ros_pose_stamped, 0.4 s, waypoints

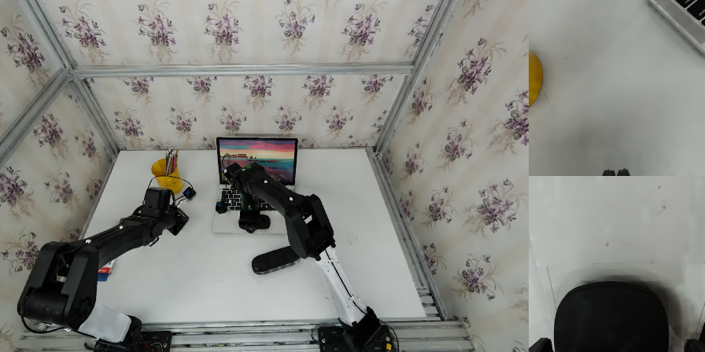R 375 -16 28, -1 -1 -100, 100 -5 -1, 79. L 382 223 67, 64 -14 -75, -56 -76 -33, 0. Camera -130 -41 876, 64 -2 -77, -3 -100 1
right_pose: {position: {x: 0.3751, y: -0.0165, z: 0.0284}, orientation: {x: -0.724, y: -0.690, z: 0.007, w: 0.001}}
right_gripper: {position: 0.0790}
left_pose: {position: {x: 0.3821, y: 0.2225, z: 0.0666}, orientation: {x: -0.872, y: 0.340, z: -0.348, w: 0.054}}
left_gripper: {position: 0.0000}

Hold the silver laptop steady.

right_pose: {position: {x: 0.3875, y: -0.0359, z: 0.0720}, orientation: {x: -0.722, y: -0.691, z: -0.020, w: 0.003}}
right_gripper: {position: 0.0375}
left_pose: {position: {x: 0.3821, y: 0.2226, z: 0.0666}, orientation: {x: -0.872, y: 0.340, z: -0.348, w: 0.055}}
